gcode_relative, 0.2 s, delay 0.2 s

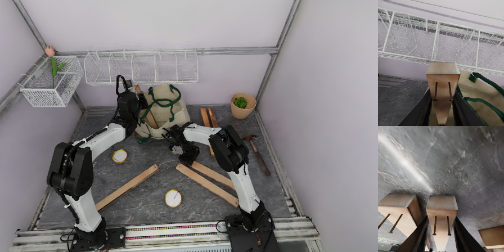R 303 -92 18, -10 -13 -99, 81 -59 0, 45. L 547 143 287, 99 -5 -15, -2 -98 18, 32. Camera -135 -24 855, 63 -7 -77, -10 -99 2

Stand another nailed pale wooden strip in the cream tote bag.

T1 G91 G1 X0.0 Y0.0 Z0.0 A0.0 B0.0 C0.0 S1.8
T2 G91 G1 X0.0 Y0.0 Z0.0 A0.0 B0.0 C0.0 S71.0
